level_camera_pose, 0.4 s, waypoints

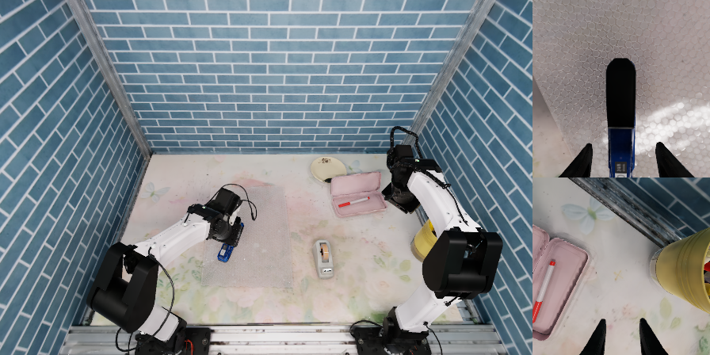R 436 719 484, 40 90 18, 59 -10 -80, 29. L -120 812 429, 10 94 33, 95 1 -32, 57. Camera 887, 0 77 64, 100 0 0
R609680371540590518559490420029 L470703357510594533595501468057

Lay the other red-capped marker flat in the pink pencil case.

R622671362524595519576494435029 L470708359511595530594500466056
